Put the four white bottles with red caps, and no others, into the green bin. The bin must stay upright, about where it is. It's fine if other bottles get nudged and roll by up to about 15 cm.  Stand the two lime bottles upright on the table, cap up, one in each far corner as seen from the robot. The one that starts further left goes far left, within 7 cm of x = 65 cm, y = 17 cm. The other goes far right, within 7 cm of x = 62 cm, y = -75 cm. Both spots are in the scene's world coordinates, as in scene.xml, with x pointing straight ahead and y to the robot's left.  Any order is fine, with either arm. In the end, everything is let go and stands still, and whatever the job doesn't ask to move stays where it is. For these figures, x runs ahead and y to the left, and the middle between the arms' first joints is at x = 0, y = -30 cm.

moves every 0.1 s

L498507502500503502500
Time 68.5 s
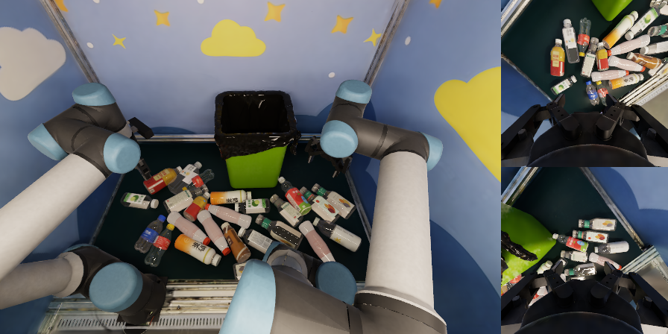C550 R563641366500600502575501434085 L408642363501600500577499436085

L494527508501511508500
L486555514501523516500
L477584519501536525500
L468607521500548533500
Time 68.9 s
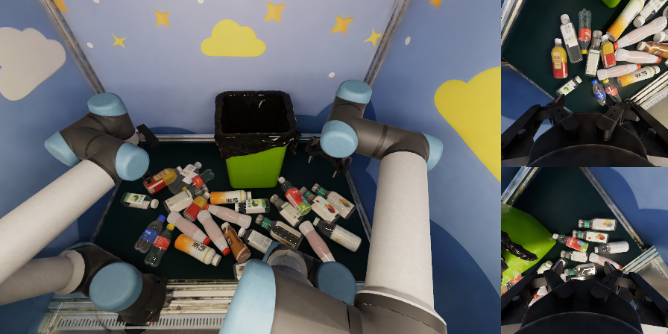C550 R563641366500600502575501434085 L406653367490599502565508425085

L460617518498556540500
L454615513496560543500
L452603507495558543500
L455583502494552540500
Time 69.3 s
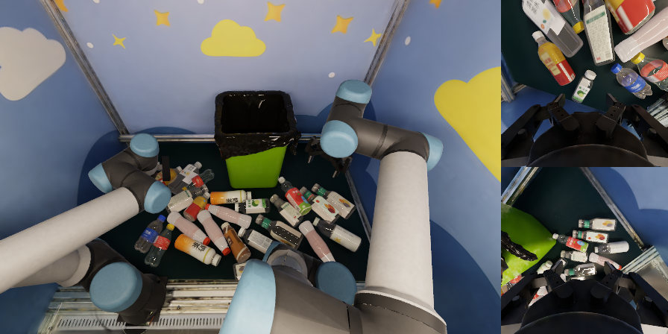C550 R563641366500600502575501434085 L396680371461591512519521404085

L463560499495540532500
L475538498496527522500
L484522498497516513500
L491511498498508507500
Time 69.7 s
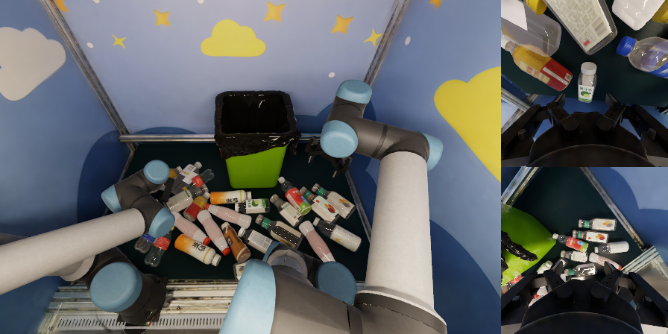C550 R563641366500600502575501434085 L389691371447582522489518402085

L495506498499504503500
L497504498
L498503498
L499502499
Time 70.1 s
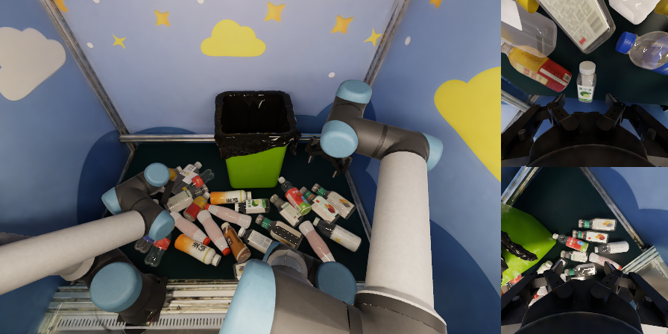C550 R563641366500600502575501434085 L388692371446581523486518403085

hold
hold
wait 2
L497504501500500500494
L493509501500500500494
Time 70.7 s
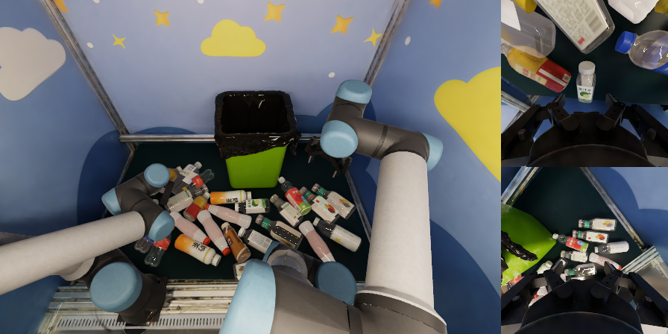C550 R563641366500600502575501434085 L388693371446581523486517403085

L490514502500501500494
L487517502
L486518502
L486518502
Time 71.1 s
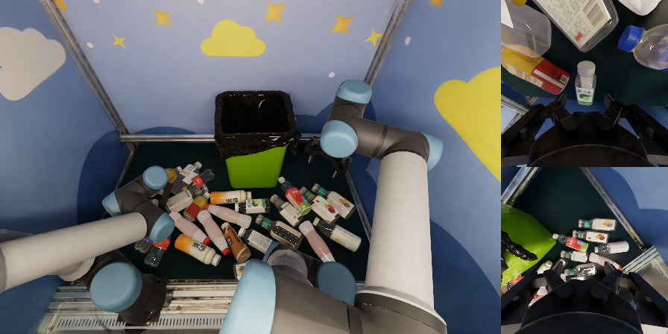C550 R563641366500600502575501434085 L386696371446581523485517403079

L485519503
L485519504
L485519505
L485519505
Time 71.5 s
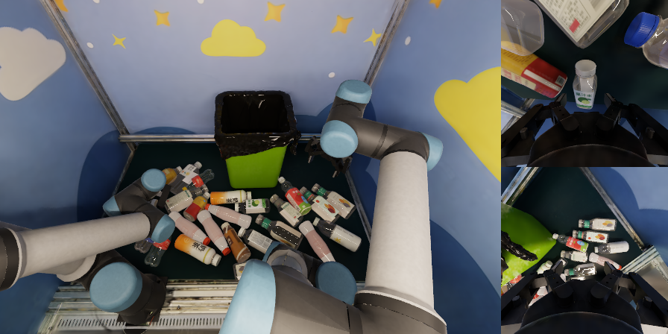C550 R563641366500600502575501434085 L382701372446581523484517403079

L485520505
L484520505
L484520506
L485518505
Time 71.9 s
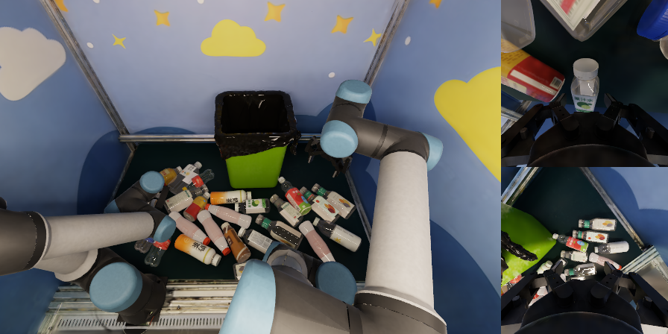C550 R563641366500600502575501434085 L379705373446581523484517403079

L487516505
L489514504
L490512503
L492510502500500500460
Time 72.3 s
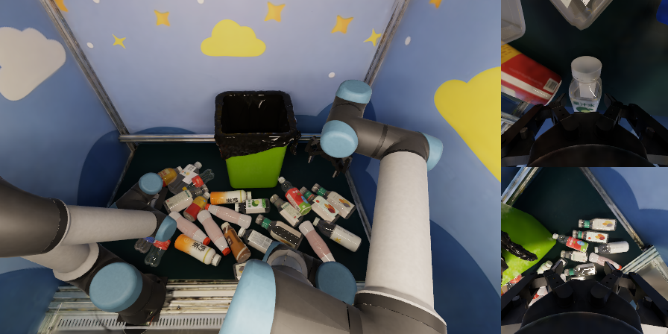C550 R563641366500600502575501434085 L376709375446581523484517403079

L493507502500500500460
L495506501500500500460
L496504501
L497502501500500500460
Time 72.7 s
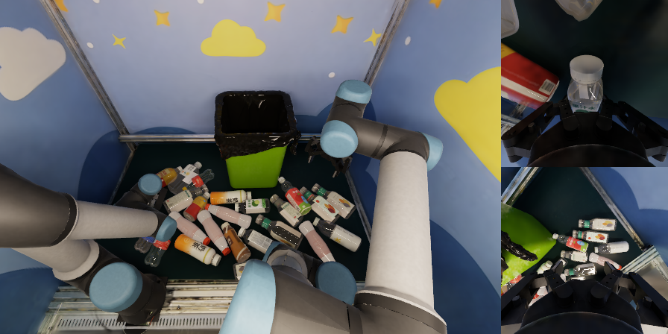C550 R563641366500600502575501434085 L375711375446581523484518403053

L497500500500500500460
L498497500500500500460
L498494499500500500460
L499489499500500500460
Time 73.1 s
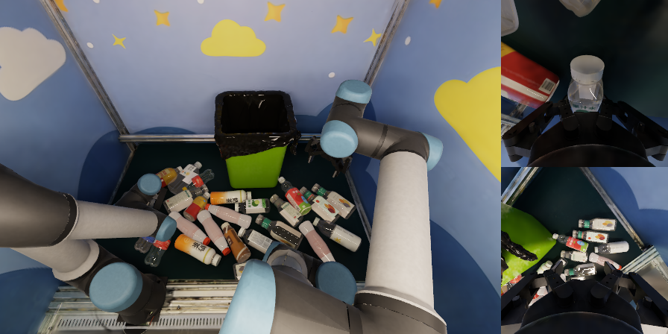C550 R563641366500600502575501434085 L375710375446581524484518403052

L499483500
L499479500
L500476501
L500474501
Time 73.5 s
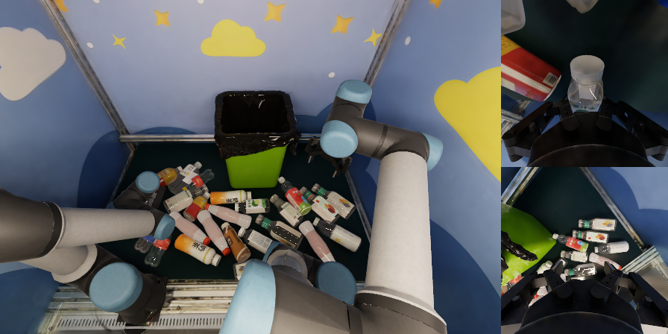C550 R563641366500600502575501434085 L375706375446581523484517403052

L500474501
L500473501
L500474501
L500479501
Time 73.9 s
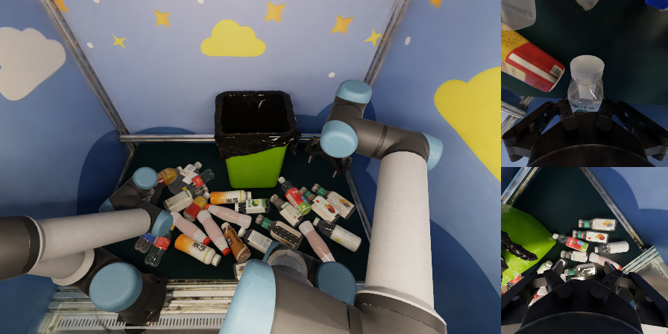C550 R563641366500600502575501434085 L375700375446581523484517403052

L500485502
L500491502
L500494502
L500496501
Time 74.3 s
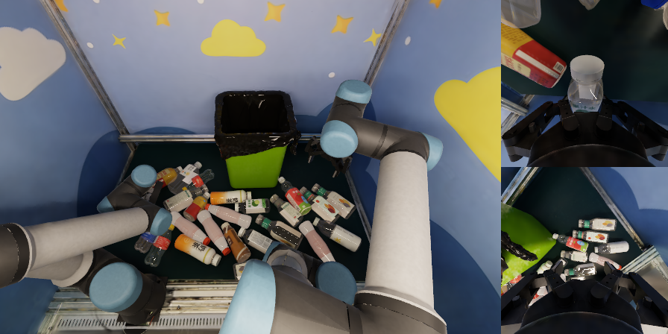C550 R563641366500600502575501434085 L375698375446581523484517403052

L500497501
L500498501
hold
hold
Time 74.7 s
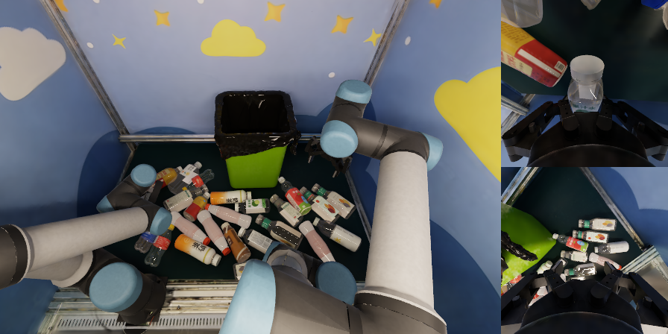C550 R563641366500600502575501434085 L375697375446581524484518403052

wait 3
L497499501502496497490
L492496505509487488490
L484490510518476478490
L476481515527468469490
L471474519532465466490
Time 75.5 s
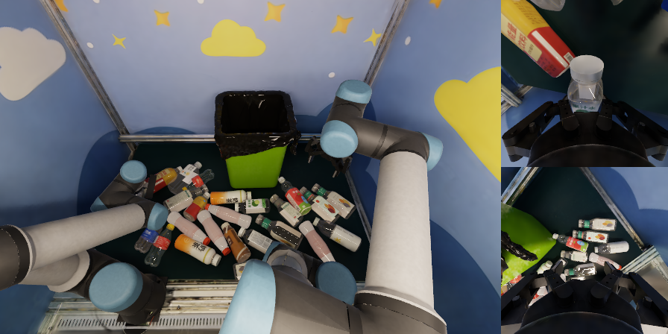C550 R563641366500600502575501434085 L371695377454585526503530405052

L473473517529469470490
L479478513521478479490
L487485508513486487490
L493491505507493493490
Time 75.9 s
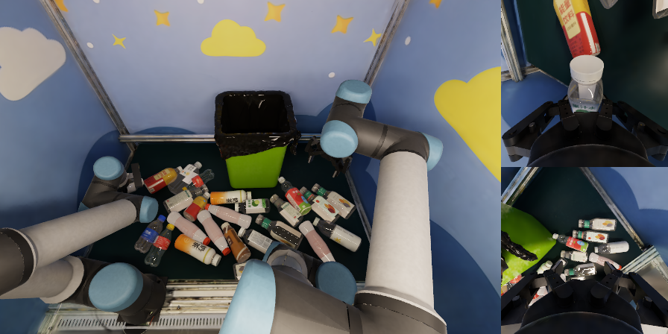C550 R563641366500600502575501434085 L366690380465587534530545416052

L497495503504497497490
L499498501
hold
hold
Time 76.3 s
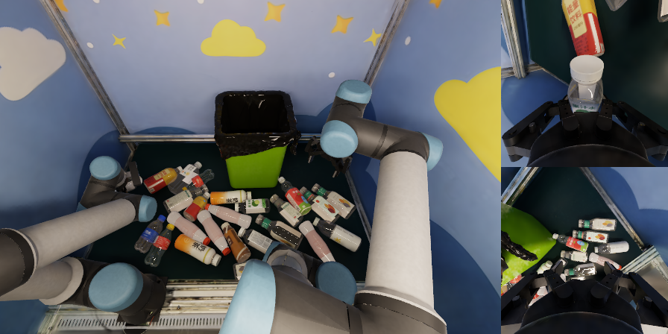C550 R563641366500600502575501434085 L365689381466587536533547418052

hold
hold
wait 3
L502500504500499498490
L505499515504495494490
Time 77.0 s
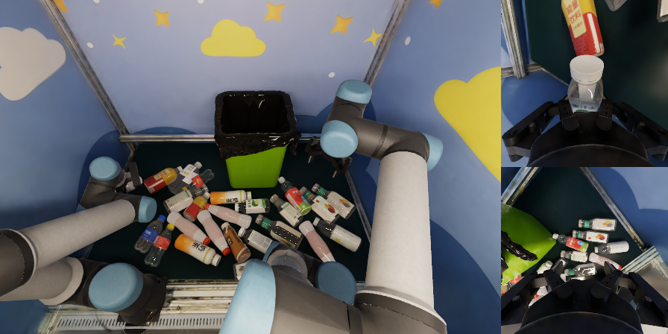C550 R563641366500600502575501434085 L365689381467587536533547418052

L509498532509490488490
L513498553515484480490
L516497573520478472490
L516498591524474465490
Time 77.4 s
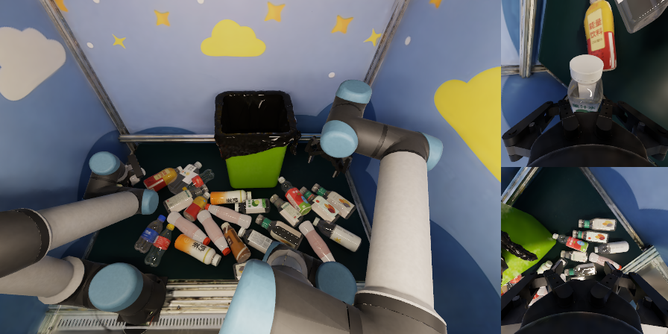C550 R563641366500600502575501434085 L368689391475587542549549428052

L514499604528471459490
L509501612529470455490
L503504613530471453490
L497507608529473452490
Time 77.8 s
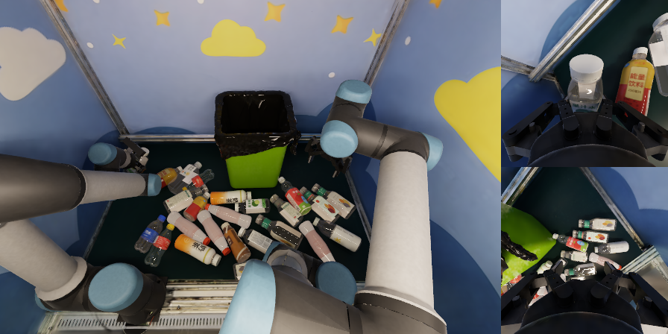C550 R563641366500600502575501434085 L372689417493581558580539454052

L491511598528476454490
L487513585525480457490
L485515569522484462490
L485514552517488468490
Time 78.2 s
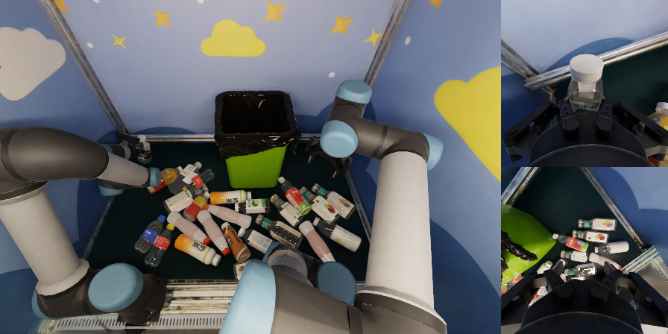C550 R563641366500600502575501434085 L369692438508566574596514476052

L487512536513492477490
L491509522508495485490
L494506513505497491490
L496504507502498495490
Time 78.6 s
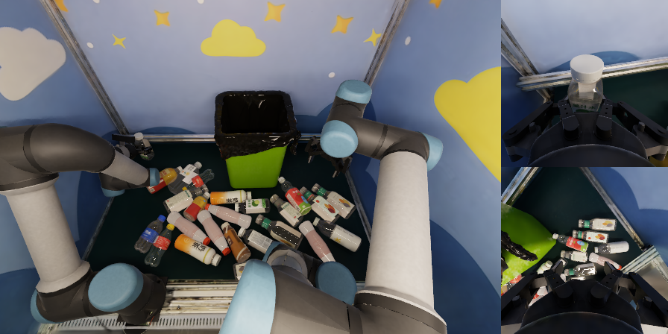C550 R563641366500600502575501434085 L367694444514558580598501482052

L497502504
L498502502
L498501502
L499501501
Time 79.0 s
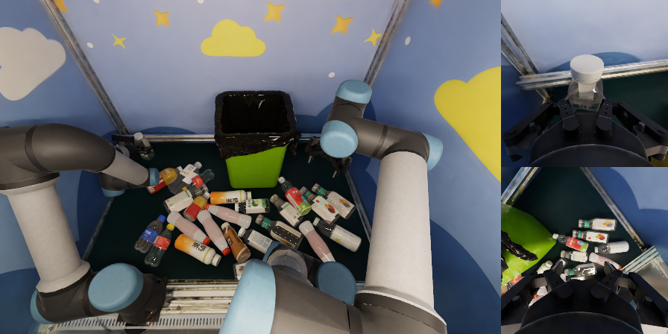C550 R563641366500600502575501434085 L367694445514558581599499483052

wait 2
L500506500
L500512500
L500514500
L500515500
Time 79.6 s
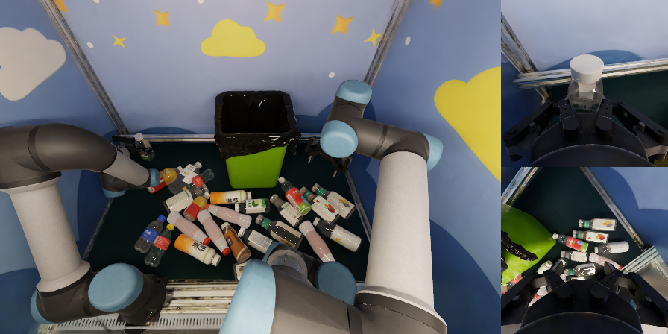C550 R563641366500600502575501434085 L367696445514558581599499483052

L500513500
L500511500
L500507500500500501528
L500504500500500501528
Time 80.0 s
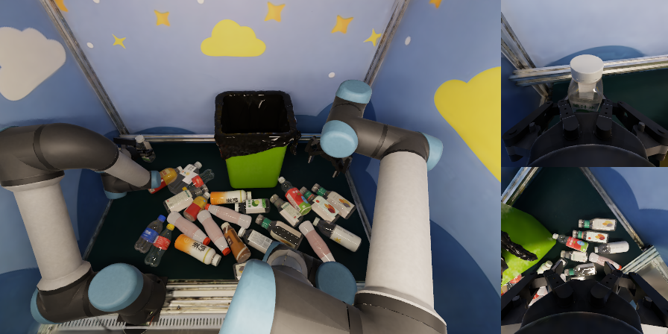C550 R563641366500600502575501434085 L367699445514558581599499483052

L500502499500500501528
L500501500500501501528
L501500500500501500523
L501500499500501500509
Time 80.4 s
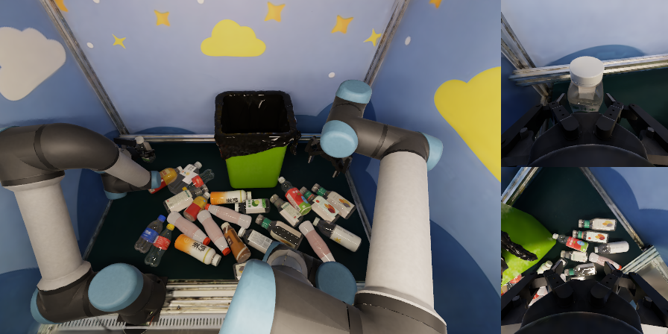C550 R563641366500600502575501434085 L367699445514558581599500483080

hold
hold
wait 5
L499496496
L498491493
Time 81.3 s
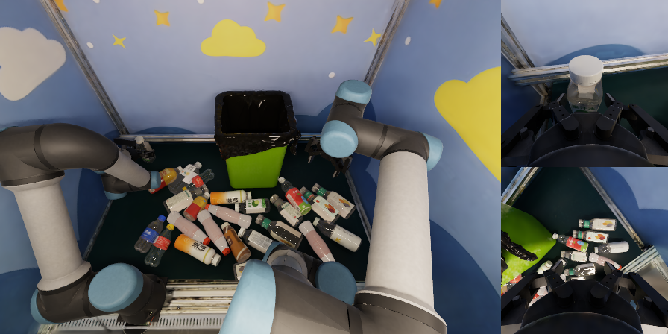C550 R563641366500600502575501434085 L367700445515558580598499482080

L498486489
L497482487
L497480485
L497479485
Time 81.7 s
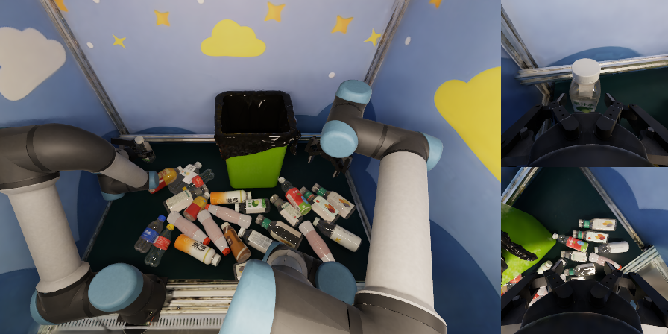C550 R563641366500600502575501434085 L366696442515558580598499483080

L497479484
L497479484
L497479484
L497479484
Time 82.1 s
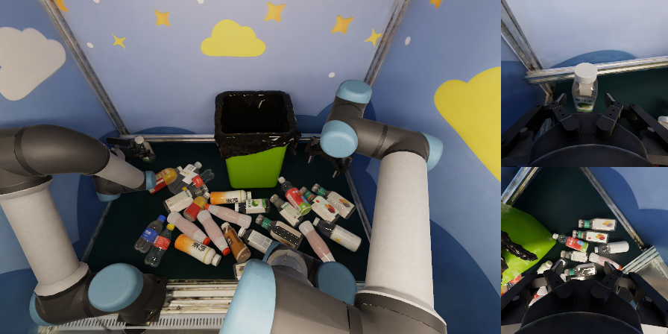C550 R563641366500600502575501434085 L365692438515558580598499483080

L498483488
L499488492
L500492496
L500495498
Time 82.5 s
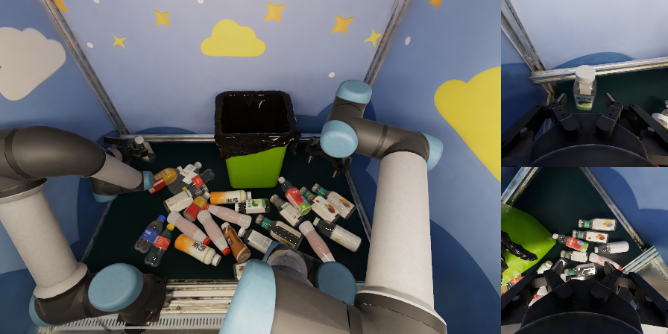C550 R563641366500600502575501434085 L365689436515558580598499483080

L500496499
L500497500
L500497500
hold
